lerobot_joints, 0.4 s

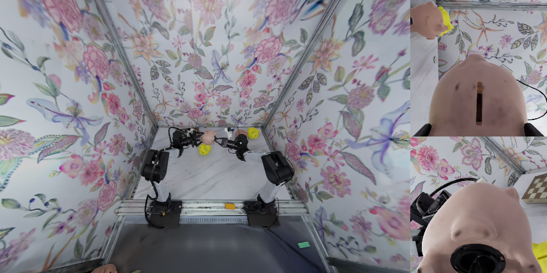R joints 20 104 53 49 -49 50, 391 -21 232, 36 93 -1, 57 -23 -79, 1. L joints -12 105 54 50 59 -91, 414 77 235, 35 -94 -1, 2 0 100, 75. Camera -133 55 885, 65 0 -76, 0 -100 0
{"right_j1.pos": 20.4, "right_j2.pos": 103.7, "right_j3.pos": 52.5, "right_j4.pos": 49.2, "right_j5.pos": -48.9, "right_j6.pos": 50.5, "right_grip.pos": 1, "left_j1.pos": -11.9, "left_j2.pos": 104.8, "left_j3.pos": 54.4, "left_j4.pos": 49.9, "left_j5.pos": 58.5, "left_j6.pos": -91.2, "left_grip.pos": 80}

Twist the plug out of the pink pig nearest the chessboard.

{"right_j1.pos": 20.8, "right_j2.pos": 103.9, "right_j3.pos": 52.2, "right_j4.pos": 51.1, "right_j5.pos": -48.4, "right_j6.pos": 6.8, "right_grip.pos": 0, "left_j1.pos": -11.9, "left_j2.pos": 104.8, "left_j3.pos": 54.5, "left_j4.pos": 49.7, "left_j5.pos": 59.3, "left_j6.pos": -91.1, "left_grip.pos": 36}
